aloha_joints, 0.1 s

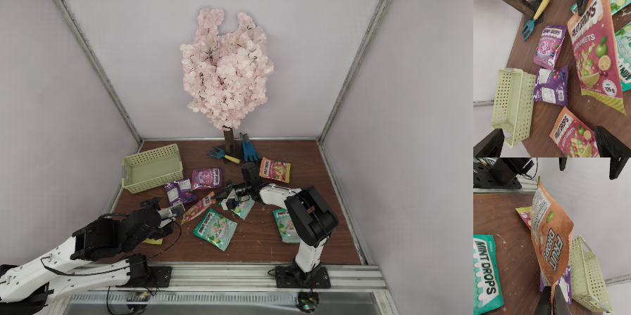R joints 32 101 54 12 -67 -86, 259 37 154, -21 95 -22, 55 31 77, 4. L joints -65 41 54 -65 -38 20, 169 192 238, 76 -18 -63, -64 -39 -66, 85. Camera -125 -71 871, 65 2 -76, 1 -100 -2
[-1.134, 0.712, 0.946, -1.134, -0.657, 0.352, 0.92, 0.555, 1.765, 0.947, 0.206, -1.168, -1.501, 0.05]

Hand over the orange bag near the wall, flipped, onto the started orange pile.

[-1.120, 0.710, 0.947, -1.131, -0.646, 0.367, 0.93, 0.640, 1.883, 1.016, 0.455, -1.090, -1.627, 0.00]
